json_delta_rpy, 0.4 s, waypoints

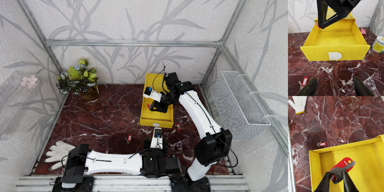R 329 -108 259, 13 60 -79, 96 -28 -6, 25. L 179 -120 221, 93 -10 -35, -11 -99 -1, 64. Camera -108 -49 898, 63 -1 -78, 0 -100 1

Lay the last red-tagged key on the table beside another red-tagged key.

{"right": {"position": {"x": 8.7, "y": 7.7, "z": 17.6}, "rotation": {"roll": 2.2, "pitch": -2.9, "yaw": -1.7}, "grip": 0.24}, "left": {"position": {"x": 0.4, "y": 0.3, "z": -0.2}, "rotation": {"roll": 0.3, "pitch": 0.1, "yaw": -0.2}, "grip": 0.71}}
